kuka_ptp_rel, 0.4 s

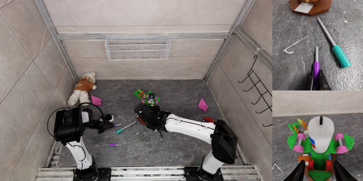R joints 58 99 72 -24 49 43, 338 -22 193, 86 -6 -51, -8 -100 0, 52. L joints 13 109 46 -26 56 90, 298 230 14, 19 -81 -56, -98 -22 -1, 10. Camera -122 67 897, 64 -1 -77, -1 -100 0

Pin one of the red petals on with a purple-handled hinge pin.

R: PTP_REL {A1 3.60, A2 -3.45, A3 0.31, A4 -7.42, A5 2.31, A6 5.35}
R: GRIP(52.2)
L: PTP_REL {A1 -3.53, A2 -5.93, A3 4.39, A4 -8.39, A5 0.46, A6 -2.87}
L: GRIP(0.0)
